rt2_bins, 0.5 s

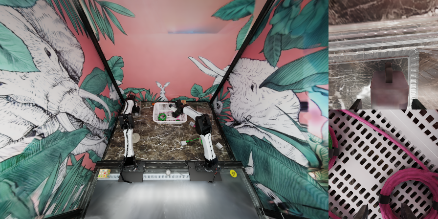R 495 -61 49, 31 29 -91, 69 -72 0, 37. L 531 374 38, 13 1 -99, 9 -100 0, 55. Camera -119 63 900, 63 -1 -77, 0 -100 2

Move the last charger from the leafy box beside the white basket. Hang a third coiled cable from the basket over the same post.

0 128 128 118 128 128 128 153 128 128 118 128 127 128 110
